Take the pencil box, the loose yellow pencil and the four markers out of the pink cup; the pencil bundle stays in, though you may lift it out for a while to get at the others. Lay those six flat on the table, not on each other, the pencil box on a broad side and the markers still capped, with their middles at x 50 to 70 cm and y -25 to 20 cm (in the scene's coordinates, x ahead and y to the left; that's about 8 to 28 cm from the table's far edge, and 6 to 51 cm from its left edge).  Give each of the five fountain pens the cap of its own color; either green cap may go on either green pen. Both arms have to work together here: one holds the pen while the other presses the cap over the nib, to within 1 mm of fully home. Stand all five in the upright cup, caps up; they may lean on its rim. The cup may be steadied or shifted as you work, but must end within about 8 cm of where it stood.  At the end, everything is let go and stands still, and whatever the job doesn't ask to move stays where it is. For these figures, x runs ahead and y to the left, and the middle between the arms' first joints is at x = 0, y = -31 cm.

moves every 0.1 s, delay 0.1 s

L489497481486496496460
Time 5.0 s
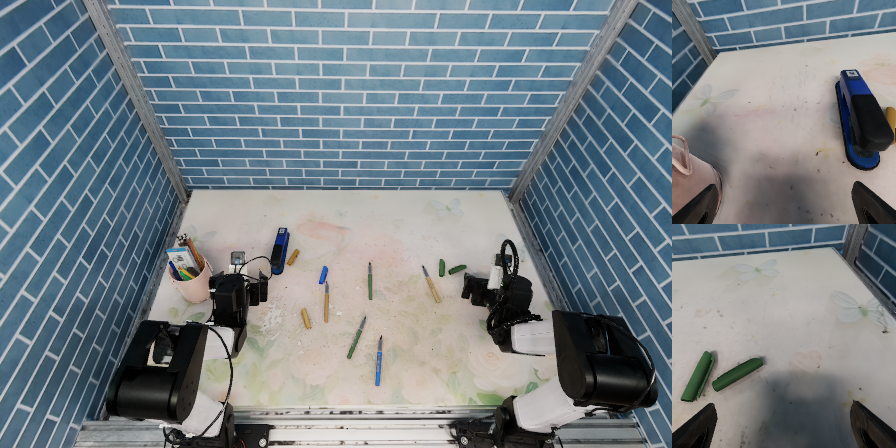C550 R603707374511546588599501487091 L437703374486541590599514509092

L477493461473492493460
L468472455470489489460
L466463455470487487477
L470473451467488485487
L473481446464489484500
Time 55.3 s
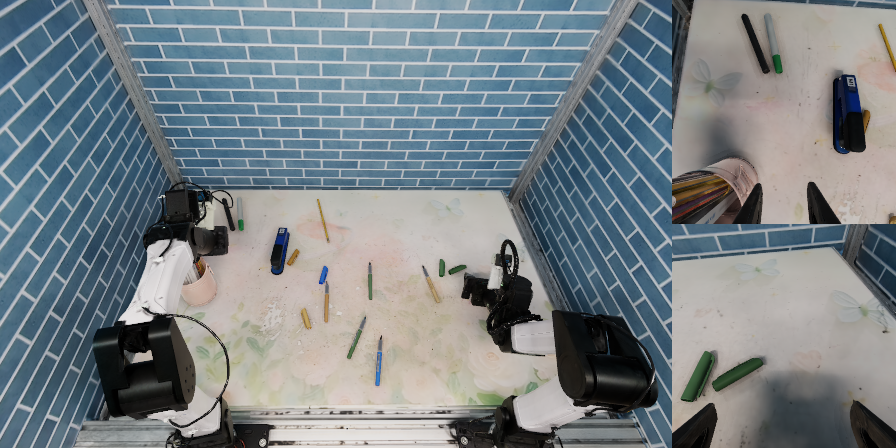C550 R603707374511546588599501487091 L426677379504581558600494502030

L507471423485512495500
L500471438489512495500
L494475449491512496500
L481491469490511496500
L472504484490511496500
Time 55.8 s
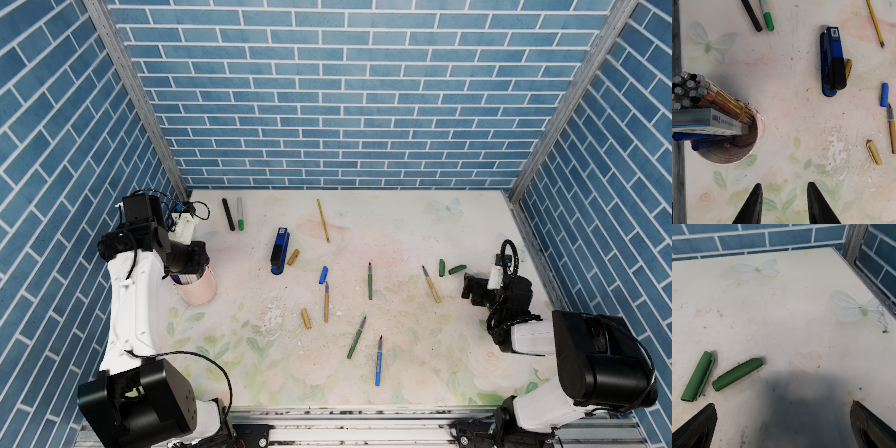C550 R603707374511546588599501487091 L422667358512587547599490493030

L462518502489511495500
L457525511489512495500
L456523516491512496500
L458518517493511496500
L470511511496510497500
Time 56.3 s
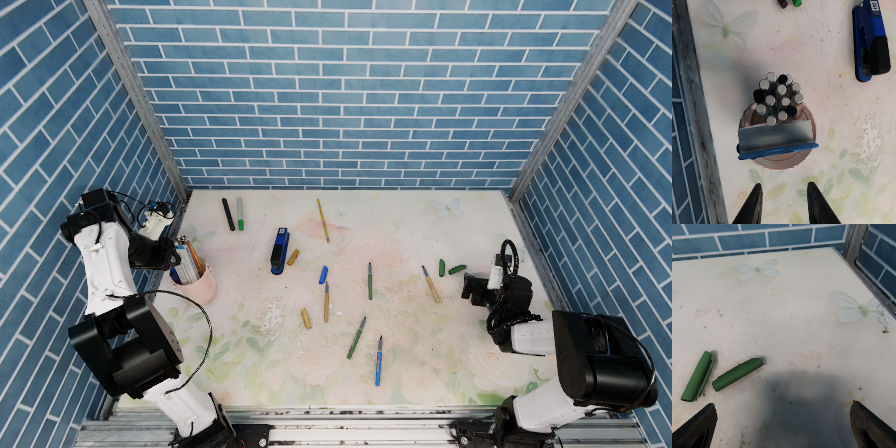C550 R603707374511546588599501487091 L401675365517592535598486487031

L482505505497508497500
L497500496497506496500
L504496493498504496500
L507496491498502495500
L507497490498501495500
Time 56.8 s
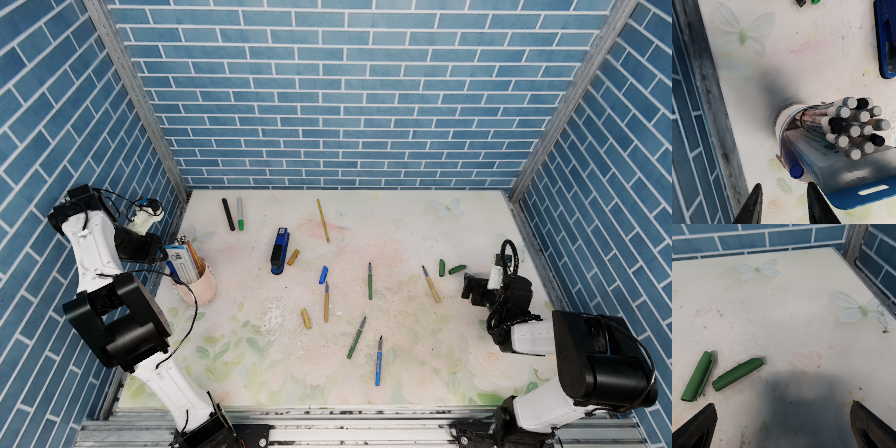C550 R603707374511546588599501487091 L393678369519593533597487480031

L507497491498501495500
L506497491498501495500
L505497492498501496500
L504498495
L503499497
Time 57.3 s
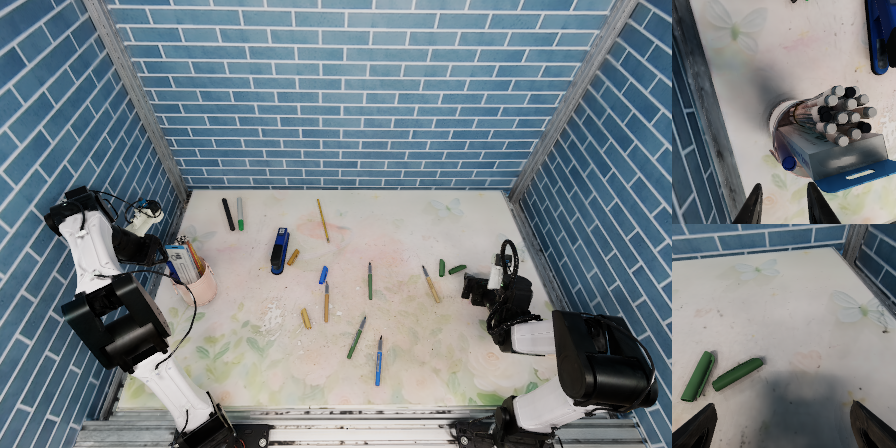C550 R603707374511546588599501487091 L394678368522592531597484479031

L502500499
hold
hold
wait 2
L509493492501505503500
L518486483501511504500
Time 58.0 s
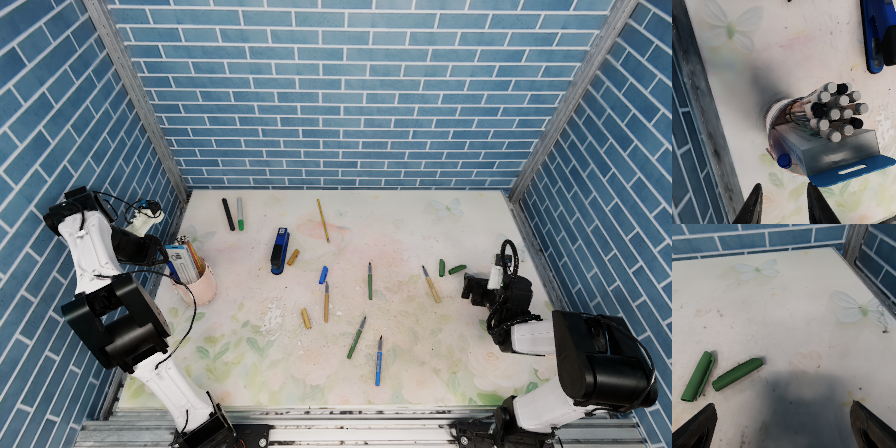C550 R603707374511546588599501487091 L394678367523592531596483479031

L524483477501513505500
L529476470502517507500
L532473467502519508500
L525480473500515507500
L517489479499514506500
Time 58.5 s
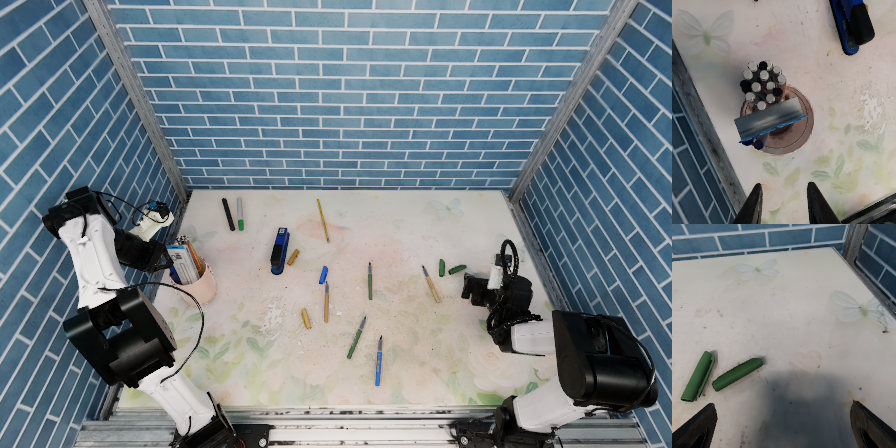C550 R603707374511546588599501487091 L402670360524592530592489463031

L512497484498514506500
L503506493497514506500
L497510501497514506500
L487517511496511505500
L479523519495509504500
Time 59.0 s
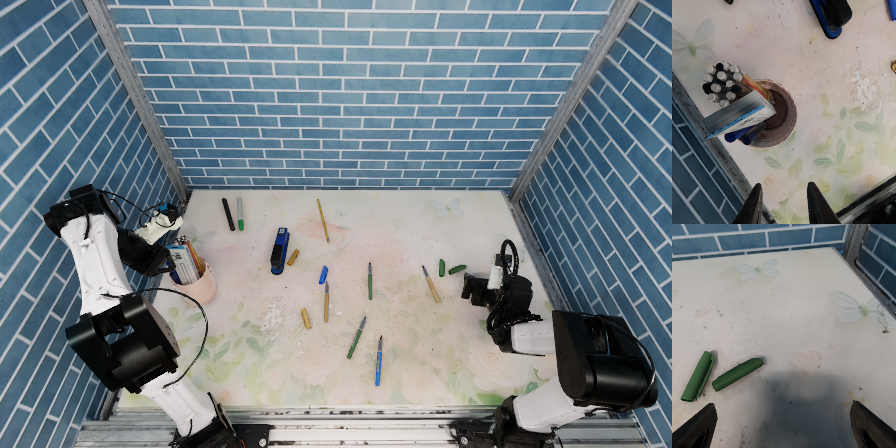C550 R603707374511546588599501487091 L404669358523594527586493449031

L482521516496506503500
L483518514497505503500
L485513512498505503500
L485511514499504503500
L487513510497503503500
